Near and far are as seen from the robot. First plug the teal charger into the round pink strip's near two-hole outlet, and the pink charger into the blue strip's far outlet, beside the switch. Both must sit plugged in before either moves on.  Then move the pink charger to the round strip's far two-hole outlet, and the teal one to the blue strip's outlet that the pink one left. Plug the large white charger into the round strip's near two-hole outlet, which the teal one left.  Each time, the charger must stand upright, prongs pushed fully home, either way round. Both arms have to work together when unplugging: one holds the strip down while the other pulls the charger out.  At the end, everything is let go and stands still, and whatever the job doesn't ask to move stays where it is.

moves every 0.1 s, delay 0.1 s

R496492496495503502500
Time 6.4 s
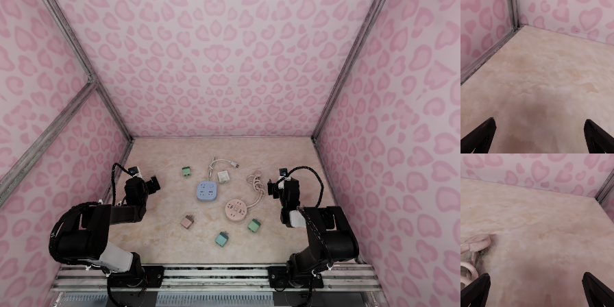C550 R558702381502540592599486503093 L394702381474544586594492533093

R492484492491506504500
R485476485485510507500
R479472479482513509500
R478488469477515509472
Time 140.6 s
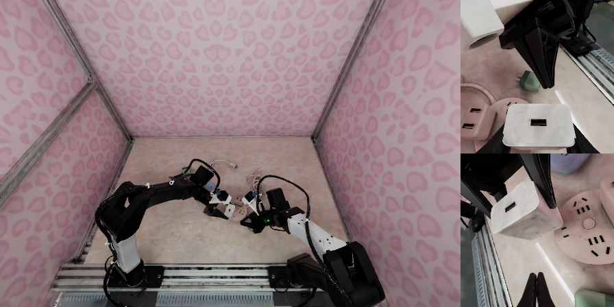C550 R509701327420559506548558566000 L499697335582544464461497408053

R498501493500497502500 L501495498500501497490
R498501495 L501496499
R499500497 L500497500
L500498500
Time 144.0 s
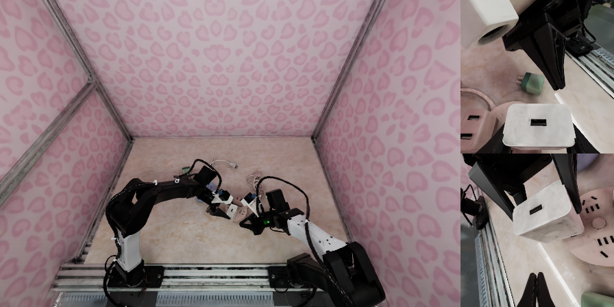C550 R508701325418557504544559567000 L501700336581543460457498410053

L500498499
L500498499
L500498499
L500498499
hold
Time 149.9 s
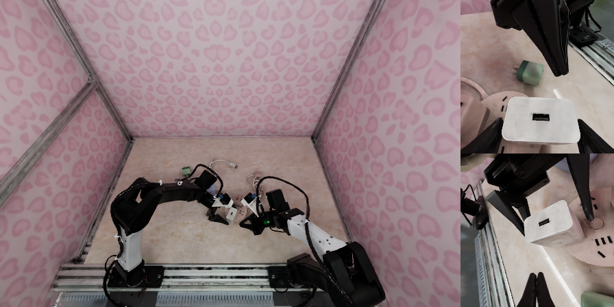C550 R508702325418558504545559567000 L500708335580546462459495409076

L504490498499503495500
L504487498500503495500
L504481498500503495500
L504473500500502494500
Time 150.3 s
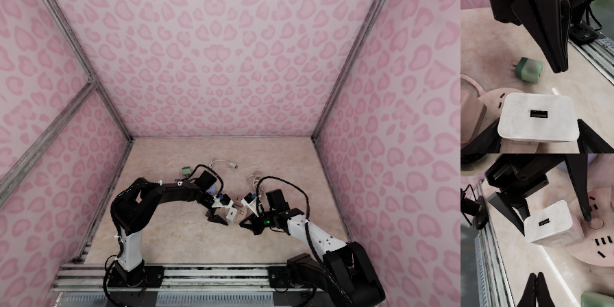C550 R508702325418558504545559567000 L499708335579547462460493409076

L505460501501502494500
L506447502502502493500
L502441504503503492500
L497442505502502493500
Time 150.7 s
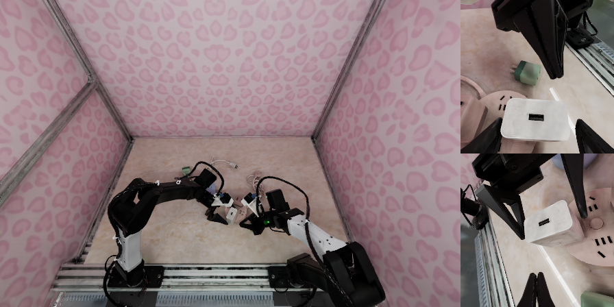C550 R508702325418558504545559567000 L500701335579547461460493409076

L490445505501502494500
L484445506500502494500
L488455503500503494500
L493465499501504493500
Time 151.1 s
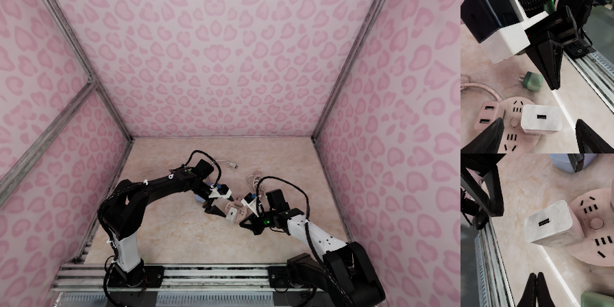C550 R508702325418558504545559567000 L497691338580547462461493408076

L498476494501504493500
L500480495501503493500
L502479497502503493500
L502479498502503492500
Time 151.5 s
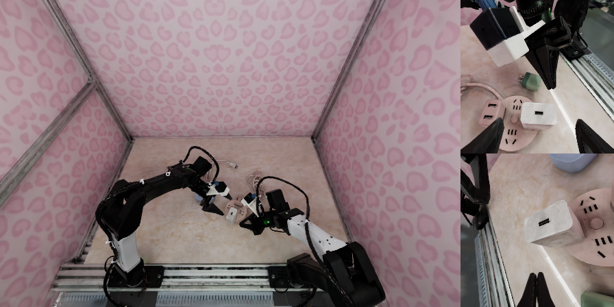C550 R508702325418558504545559567000 L495689338579547461460491409076

L502481499503502493500
L502484501503501494500
L502490502502501496500
L501496503
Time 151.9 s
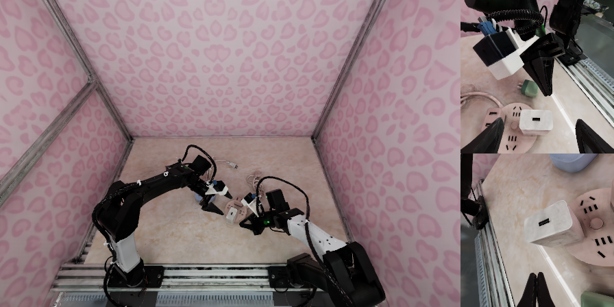C550 R508702325418558504545559567000 L496684337581543460458495410076

L501501503
L500505501
L500506500
L500505500
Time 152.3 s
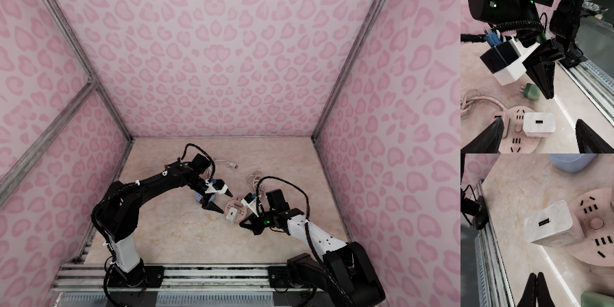C550 R508702325418558504545559567000 L496682337581542460457497410076

L500505500
L500505500
L500505500
L500505500
L500505500
L500505500
L499504500
L499502500
hold
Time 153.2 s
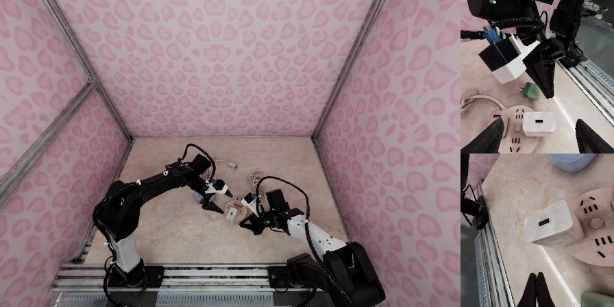C550 R508702325418558504545559567000 L496683337581542460457496410076

hold
hold
hold
hold
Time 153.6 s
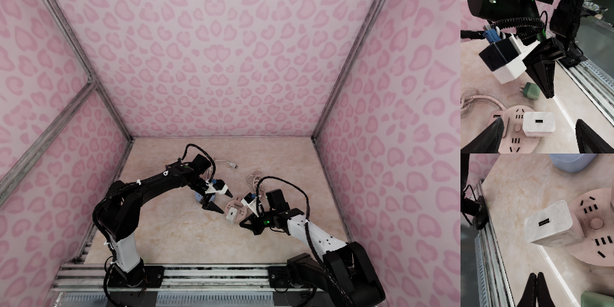C550 R508702325418558504545559567000 L496683337581542460457496410076

hold
hold
hold
hold
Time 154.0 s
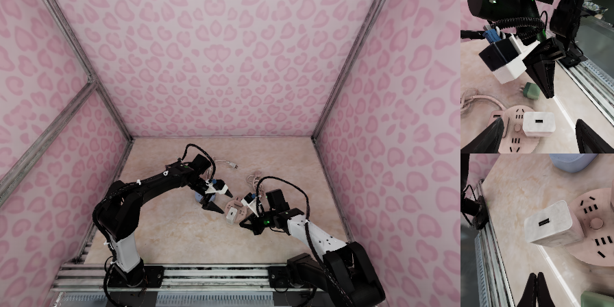C550 R508702325418558504545559567000 L496683337581542460457496410076

done
